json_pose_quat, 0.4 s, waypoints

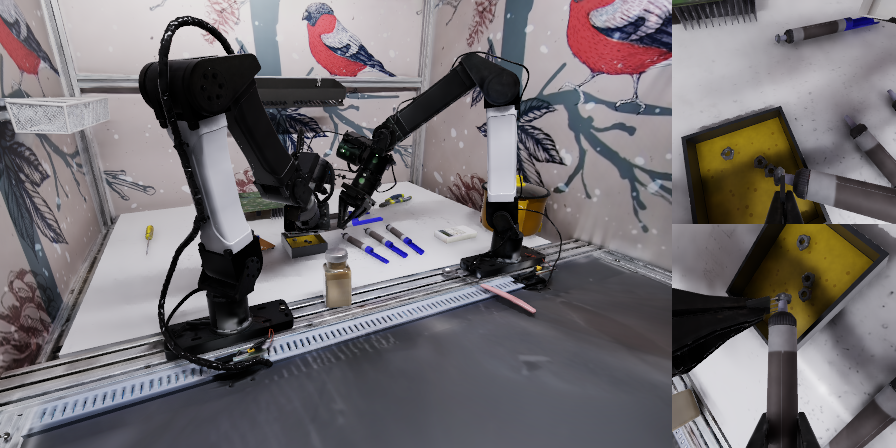R 224 -1 74, -7 56 -83, 60 -64 -48, 18. L 249 74 63, 68 -35 -64, -39 -92 8, 3. Camera -511 336 390, 85 -37 -37, -40 -92 0
{"right": {"position": [0.224, -0.001, 0.074], "rotation": [0.289, -0.904, -0.311, -0.060], "gripper": 0.018}, "left": {"position": [0.249, 0.074, 0.063], "rotation": [0.122, 0.890, -0.165, 0.407], "gripper": 0.003}}

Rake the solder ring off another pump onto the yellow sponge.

{"right": {"position": [0.224, -0.002, 0.074], "rotation": [0.288, -0.904, -0.311, -0.060], "gripper": 0.000}, "left": {"position": [0.252, 0.073, 0.061], "rotation": [0.122, 0.890, -0.163, 0.408], "gripper": 0.000}}
